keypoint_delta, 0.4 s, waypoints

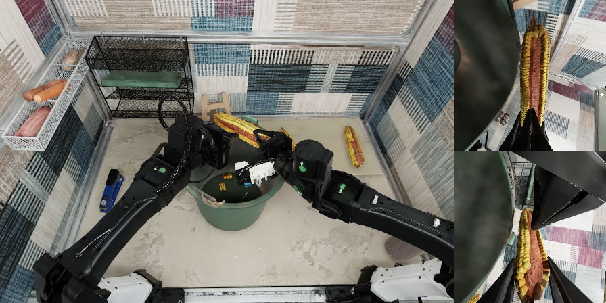R 89 535 460, -51 16 85, -18 -98 8, 47. L 22 538 474, 64 31 70, 3 -92 38, 0. Camera 885, 1 79 62, 100 -1 0

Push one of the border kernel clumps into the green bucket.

R500500500492457504508544496 L490495512517500483516500483
